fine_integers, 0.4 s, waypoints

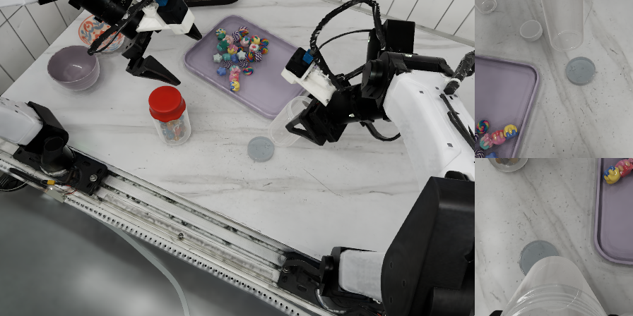R 238 -127 151, 7 65 -76, 99 -13 -3, 63. L 222 98 214, 17 -73 -66, -98 -7 -17, 93. Camera -134 -173 681, 41 19 -89, 42 -91 0
23831,-12688,15129,-19386,-16803,-6975,6251,22248,9811,21436,17826,-17867,9727,9300

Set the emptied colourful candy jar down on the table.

22144,-17157,10710,-21299,-17900,-4917,5176,20515,10953,19702,19551,-19474,6532,9340
